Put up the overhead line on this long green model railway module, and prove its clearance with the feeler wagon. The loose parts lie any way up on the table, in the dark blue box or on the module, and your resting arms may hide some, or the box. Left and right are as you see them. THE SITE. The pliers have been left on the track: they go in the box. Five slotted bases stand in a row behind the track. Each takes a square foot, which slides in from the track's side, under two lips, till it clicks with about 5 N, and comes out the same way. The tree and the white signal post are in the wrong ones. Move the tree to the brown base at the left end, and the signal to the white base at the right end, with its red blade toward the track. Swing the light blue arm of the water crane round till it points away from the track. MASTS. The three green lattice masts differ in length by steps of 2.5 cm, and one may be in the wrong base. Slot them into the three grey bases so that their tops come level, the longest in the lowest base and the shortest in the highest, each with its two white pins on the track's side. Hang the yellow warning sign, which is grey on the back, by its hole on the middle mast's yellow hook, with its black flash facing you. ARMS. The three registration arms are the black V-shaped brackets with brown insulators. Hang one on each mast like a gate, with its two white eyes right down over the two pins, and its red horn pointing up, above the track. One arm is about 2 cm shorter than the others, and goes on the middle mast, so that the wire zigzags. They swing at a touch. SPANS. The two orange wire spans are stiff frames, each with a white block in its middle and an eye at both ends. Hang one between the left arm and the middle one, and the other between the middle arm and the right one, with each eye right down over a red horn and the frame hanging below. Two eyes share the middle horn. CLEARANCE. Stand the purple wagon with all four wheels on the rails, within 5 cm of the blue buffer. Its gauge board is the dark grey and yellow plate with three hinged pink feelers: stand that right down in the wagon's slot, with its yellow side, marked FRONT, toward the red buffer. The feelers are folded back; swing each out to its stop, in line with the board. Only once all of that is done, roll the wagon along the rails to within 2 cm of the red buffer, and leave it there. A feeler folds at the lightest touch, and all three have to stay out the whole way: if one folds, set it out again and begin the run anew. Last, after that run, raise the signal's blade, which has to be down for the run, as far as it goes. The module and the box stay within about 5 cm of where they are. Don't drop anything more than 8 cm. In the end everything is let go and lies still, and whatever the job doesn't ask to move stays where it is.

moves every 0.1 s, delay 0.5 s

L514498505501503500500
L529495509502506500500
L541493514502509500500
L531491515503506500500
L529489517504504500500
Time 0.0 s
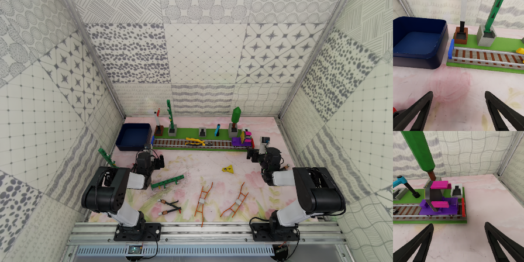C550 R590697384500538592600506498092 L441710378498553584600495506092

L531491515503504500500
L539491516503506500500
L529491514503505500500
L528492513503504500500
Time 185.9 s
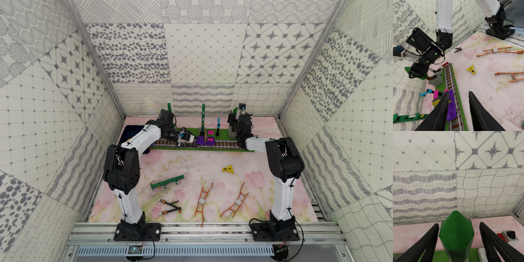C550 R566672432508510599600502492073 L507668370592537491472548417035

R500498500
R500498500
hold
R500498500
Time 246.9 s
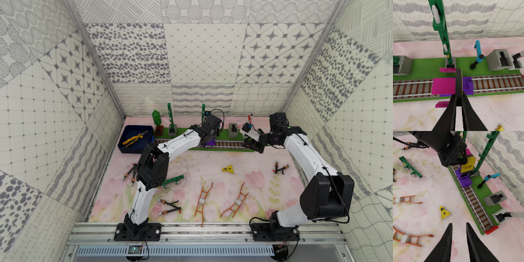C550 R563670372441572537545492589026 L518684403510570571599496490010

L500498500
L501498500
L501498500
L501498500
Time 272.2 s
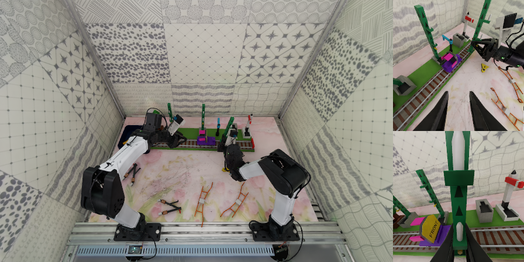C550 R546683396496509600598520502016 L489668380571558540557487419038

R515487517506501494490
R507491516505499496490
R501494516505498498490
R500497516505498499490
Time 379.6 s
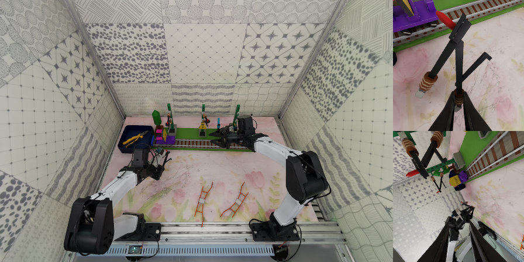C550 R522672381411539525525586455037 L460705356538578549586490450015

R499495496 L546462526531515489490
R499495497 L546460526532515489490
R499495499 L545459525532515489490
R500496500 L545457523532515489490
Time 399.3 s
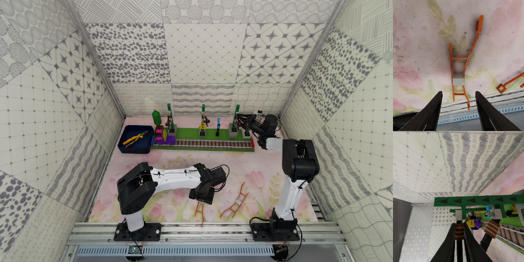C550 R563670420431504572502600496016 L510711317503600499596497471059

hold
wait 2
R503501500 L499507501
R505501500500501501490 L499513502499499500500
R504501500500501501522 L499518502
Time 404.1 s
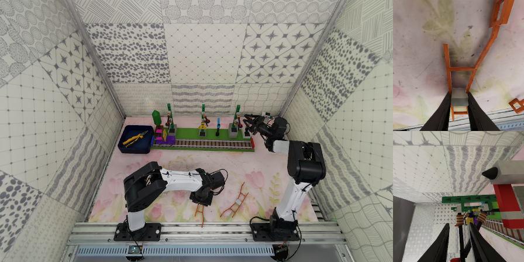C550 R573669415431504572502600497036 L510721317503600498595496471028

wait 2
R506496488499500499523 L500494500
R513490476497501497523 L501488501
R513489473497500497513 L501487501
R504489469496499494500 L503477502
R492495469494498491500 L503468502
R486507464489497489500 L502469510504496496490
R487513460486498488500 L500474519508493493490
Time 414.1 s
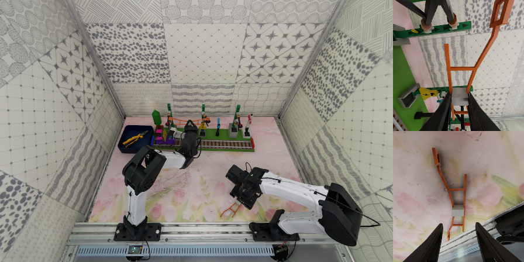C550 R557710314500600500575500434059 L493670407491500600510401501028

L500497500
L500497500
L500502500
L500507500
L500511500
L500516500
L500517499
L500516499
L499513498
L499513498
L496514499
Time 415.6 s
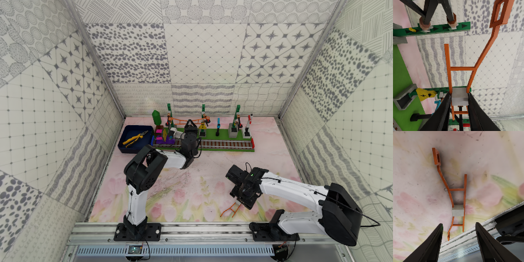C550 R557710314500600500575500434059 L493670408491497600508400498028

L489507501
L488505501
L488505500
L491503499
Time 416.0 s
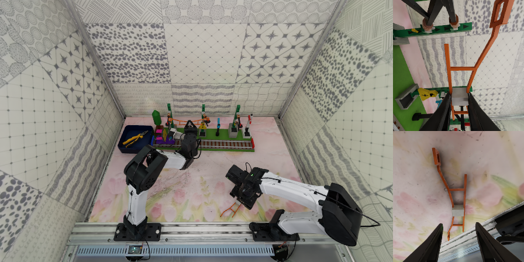C550 R557710314500600500575500434059 L493671407491498600509400499028

L493501499
L495499499
L495498499
L495499499
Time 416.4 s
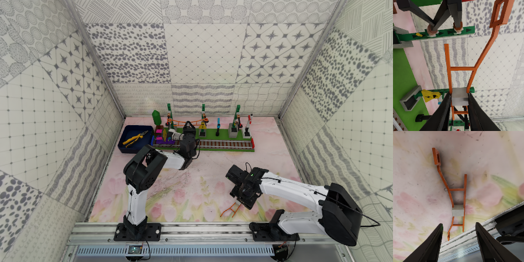C550 R557710314500600500575500434059 L490673407490499600510400500028

L495498499
L495498499
L497498499
L498497499
L500498499
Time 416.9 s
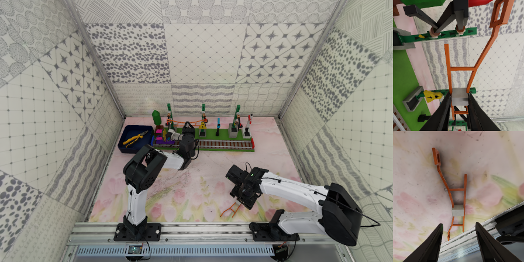C550 R557710314500600500575500434059 L490674407491500600510401501028

L500498499
hold
hold
hold
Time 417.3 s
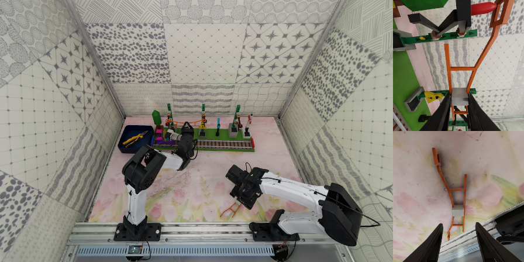C550 R557710314500600500575500434059 L488674407491500600510400500028

hold
L502504499500500498490
L503506499500500495490
L504507499500501495490
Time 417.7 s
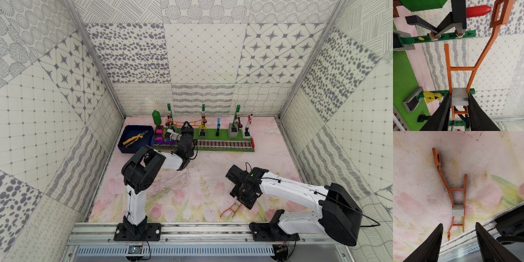C550 R557710314500600500575500434059 L488673407491499600509400500028

L505509499500501494490
L505512498500500493490
L505513499500500493490
L504513499499500495490
L503513500
L503513500
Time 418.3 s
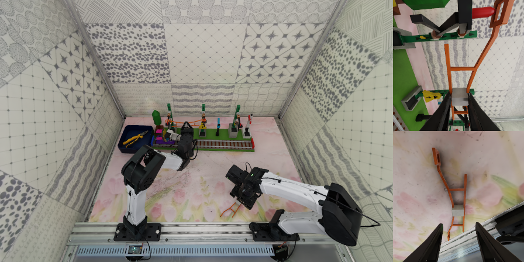C550 R557710314500600500575500434059 L488673407491499600506400500028

L503513500
L504513500
L504513500
L503512500
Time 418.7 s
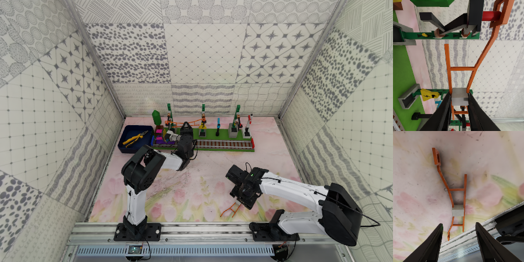C550 R557710314500600500575500434059 L488673407491499600499400499028

L503510500
L502504500
hold
hold
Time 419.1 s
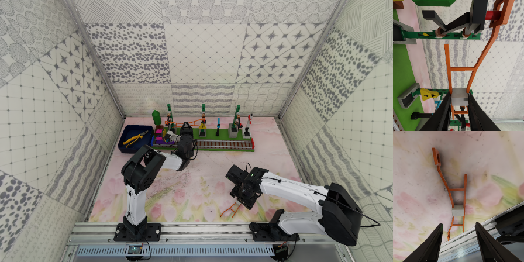C550 R557710314500600500575500434059 L488674407491499600498400499028

hold
hold
R500506502500500499500 L498501501502500501490
R501513504499501498500 L497501501504500501490
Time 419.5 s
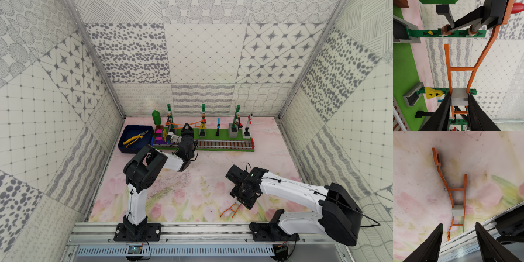C550 R557710314500600500575500434059 L489677407492501600499400501028

R501518503 L497501500503500501522
R501520503 L497501500502500502522
R500517503 L497501499500500502536
R499515504 L498501500500500502517
R499513505 L498502500500500502509
R499513504 L498502500
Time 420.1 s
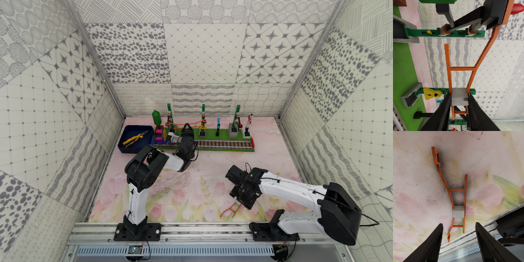C550 R557711314501600500575499434059 L489676407492498600498400498029

R499510504 L500502495
R500509503 L502502491
R500506503 L503500491499501500500
R501505502 L503497491
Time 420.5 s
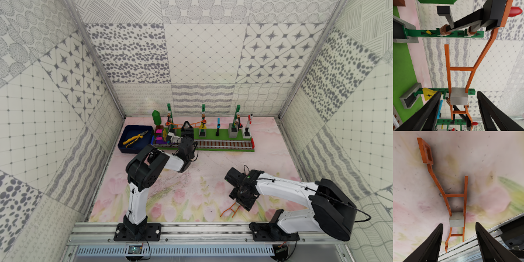C550 R558716314502600499575498434059 L489676407492497600498400497065

R501504502 L503493490
R502503501 L502491489
R502503501 L501487489502500498500
R503503501 L500483489503500497500
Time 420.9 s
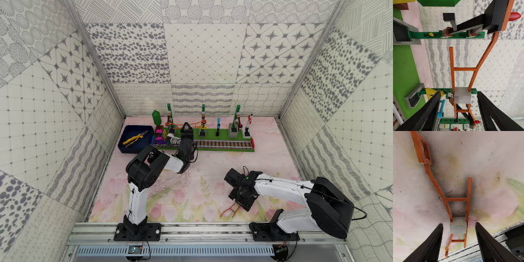C550 R557719315501600500575499434059 L489678405492498600501400498065

R502503500 L500482492504499497500
R502501500 L500480495504499496500
L500480497504499496500
L499481498504500497500
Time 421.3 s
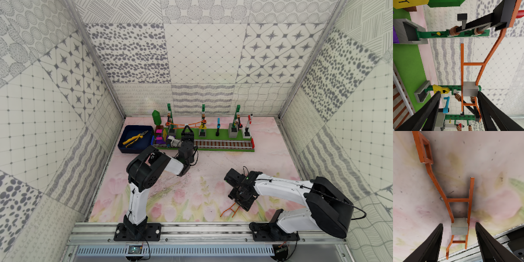C550 R557719315500600500575500434059 L489681403493500600502400501065

L500481498504500497500
L500482498504500497500
L500484498503500497500
L500489499
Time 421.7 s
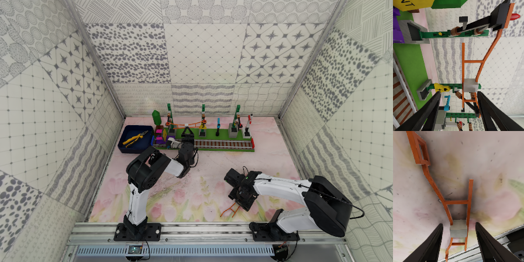C550 R558720315501600499574499433059 L490682401493501600503400501065

L500496499
hold
L501502500
L501502500
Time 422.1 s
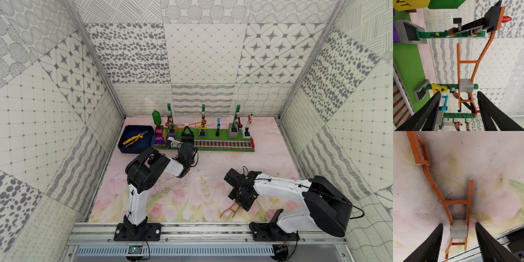C550 R558720315501600499575499433059 L489679401492499600501400499065

L500502500
L500502500
L500502501
L500502501
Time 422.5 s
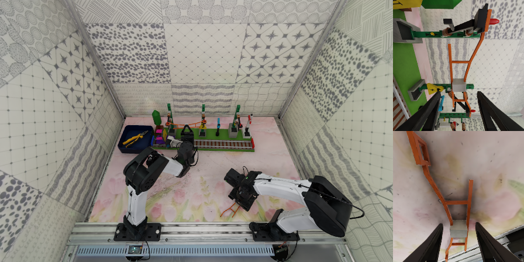C550 R558720315502600499574498433059 L489677400492497600499400497065

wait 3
R500500500500500500460
R500500500500500501460
R499500500500500501460
R499500500500500501473
R499500500500500501473
R499500500500500501473
hold
hold
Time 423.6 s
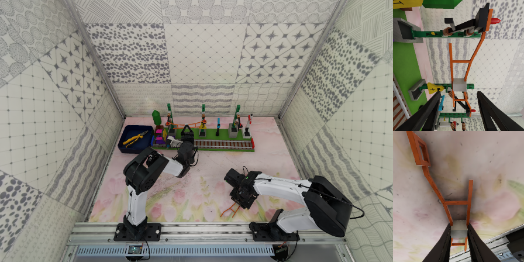C550 R558720315502600499574498433028 L490677400492497600499400497065

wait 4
R498495500 L497497486501502502500
R498490499 L494494472501503504500
R498488499 L492492468502504505500
R498477499 L487483475505507509460
R497466500 L482480486508510513460
R494465514506503502490 L480483488510513519460
R493469525513507504490 L478484490511514521474
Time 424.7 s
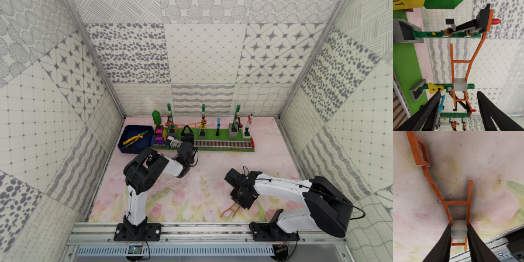C550 R558720315501600500574499433028 L489678399493498600501400498065

R494475532517510504490 L483483490512517522484
R494475539520513505490 L488480490513518523500
R491471545523514507490 L489481492514519523500
R488468549525515509490 L490484493514520524500
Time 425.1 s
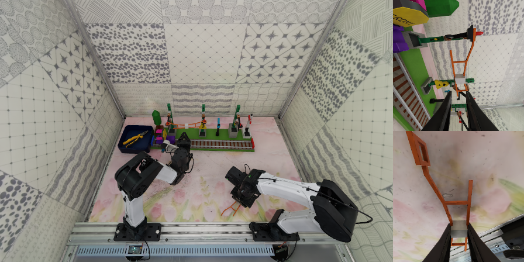C550 R557713316499600501574501433028 L484677392499497600510401498021

R487467551526515509490 L490488493513520524500
R486466552527515510490 L491489492513521525500
R486465554528515510490 L492490492513521525500
R486463555529516511490 L493491491513522525500
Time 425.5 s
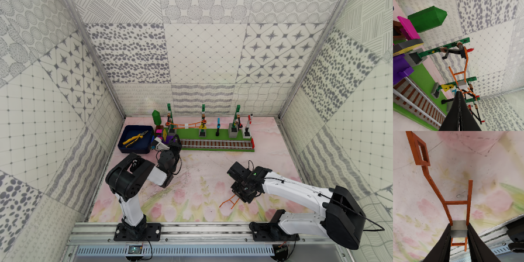C550 R556707322496599514570513429028 L475676391511493599530405490000

R486461555529516512490 L493494491513522525500
R486459555529516512490 L494496492512522526500
R486458555529516512490 L494499494512522526500
R486458555529516512490 L494502497511521526500
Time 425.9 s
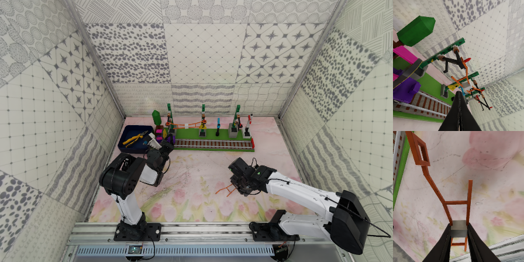C550 R554701333492593535560533427028 L468676392527491596547415479000

R486458555529516513490 L492505499510521526500
R486457555530517513490 L491512500508521526500
R486455554530517514490 L490518501507520526500
R487455554530517514490 L489521501506520526500
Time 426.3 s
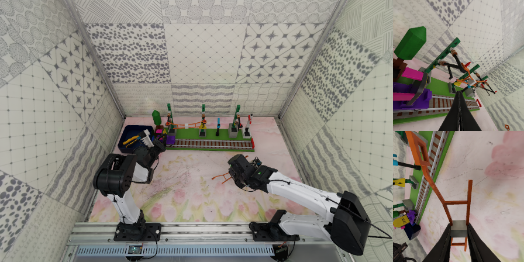C550 R551695343490584553549551429028 L461676392542491590559427466000

R487453553531516514490 L488523502506520525500
R488450552531516515490 L487524503506519524500
R488446552532516515490 L488526505504517522500
R488443551532515515490 L489529506502515520500
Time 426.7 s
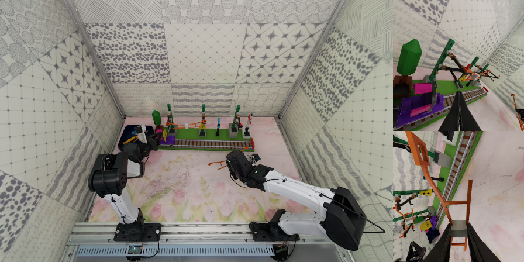C550 R548688357492567574535571439028 L455675394558495581568449448000

R488444549532514515490 L491529505501514518500
R490446545530514514490 L490529504501513516500
R492450538527513513490 L490527501501513515500
R494453533525512512490 L490524499502513513500
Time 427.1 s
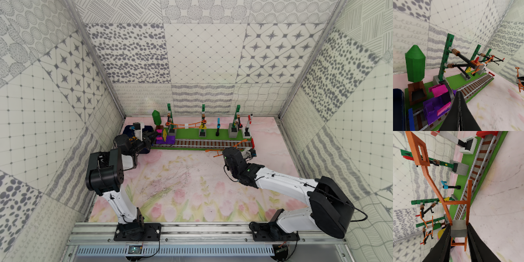C550 R545683368496551586524584451028 L449678397568504573570467436000

R497458528523510511490 L491520497503513511500
R499464525520510510490 L492517495503514510500
R500471526517508509490 L501522504502513507500
R499475528514507508490 L509525513502511504500
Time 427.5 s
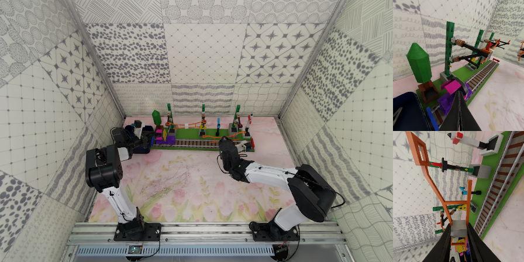C550 R541674383504528596511595472028 L445684402574517565567485427000

R499479525512505507490 L514527515501509501500
R500484526509503505490 L513520508500507499500
R499488525507502504490 L510508502500505499500
R498489524506501503490 L505499500501504499500
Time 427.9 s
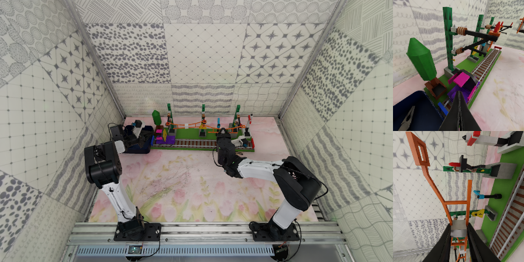C550 R540668391511512599503599487028 L441688405577525558561497421000

R496495517505500503490 L503498499501503499500
R493500510505498503490 L503498499501503498500
R492502506504498503490 L503500498501503498500
R493500505504498503490 L503500498500502498500
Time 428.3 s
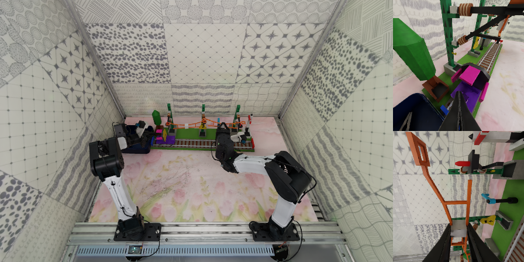C550 R541666398516506599499600494028 L442695409580528554556499417000

R494501504504498503490 L503500498
R494502504504498503490 L502501499
R494506503504499502490 L502502499
R495509503503499502490 L501502500
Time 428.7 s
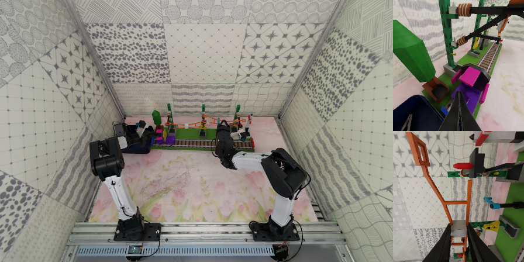C550 R542667402518505598498600495028 L442695409580528553555500417000

R496507503503499502490
R496503502503499502490
R496500502503499502490
R496500502503499502490
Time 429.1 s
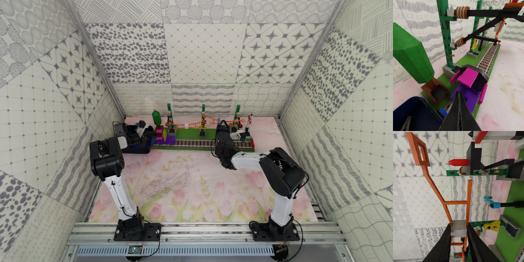C550 R541667403517504598497600496028 L443695409581527552554500416000

R496501502503499501490
R496501502503499501490
R497501501
R497499501
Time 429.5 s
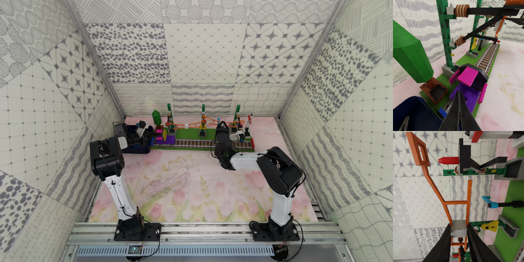C550 R541669403517504598497600497028 L443695409581526552554499416000

R498498500
hold
hold
hold
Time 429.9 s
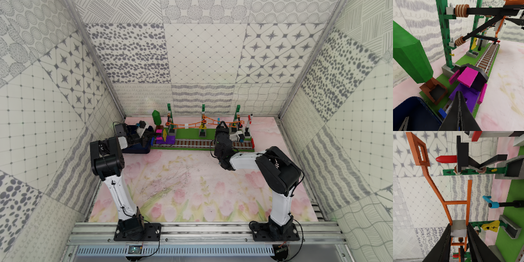C550 R541669403517503598496600498028 L443695409581526552554499416000

hold
hold
hold
R498500500499500503490
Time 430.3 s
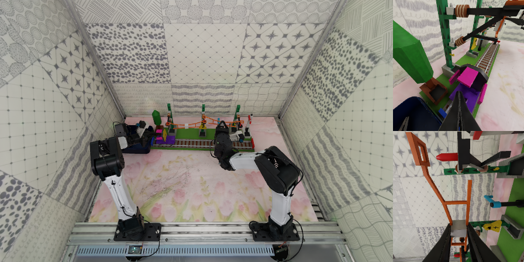C550 R541669403517501599496600500028 L443695409581526552554499416000

R497499500500500506490
R496498500500500509490
R496497500500500511490
R496497500500500509490
R497495500500500506490
R497493500500500505490
R497493500501501504490
R497492500501501503490
